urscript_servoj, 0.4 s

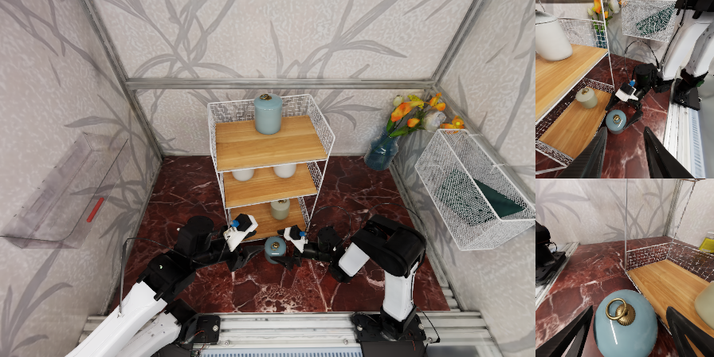R joints 40 113 24 75 -33 -6, 240 24 80, 26 94 -20, 96 -27 -2, 94. L joints -36 39 39 -26 25 10, 174 93 255, 41 -81 -41, -89 -46 2, 48. Camera -118 66 880, 63 -1 -77, -1 -100 1
servoj([0.7018, 1.9685, 0.4165, 1.3049, -0.5779, -0.1102]) # right
rq_move(3) # right
servoj([-0.6288, 0.6853, 0.6758, -0.4496, 0.4310, 0.1803]) # left
rq_move(127) # left

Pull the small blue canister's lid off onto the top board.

servoj([0.7061, 2.0565, 0.4113, 1.4145, -0.5720, -0.1202]) # right
rq_move(0) # right
